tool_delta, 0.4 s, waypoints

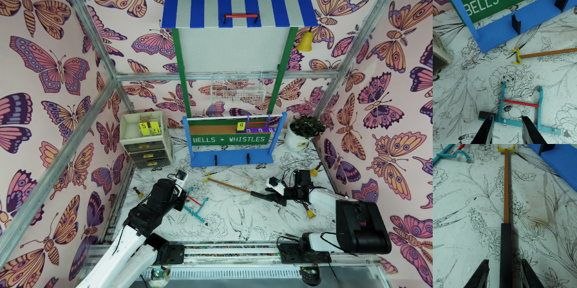R 243 838 366, -76 59 27, 33 0 94, 30. L -151 719 328, 25 68 69, 90 10 -42, 26. Camera 903, -1 78 63, 100 1 0

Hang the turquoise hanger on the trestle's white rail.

R501502497499500499501 L453548535488445507499
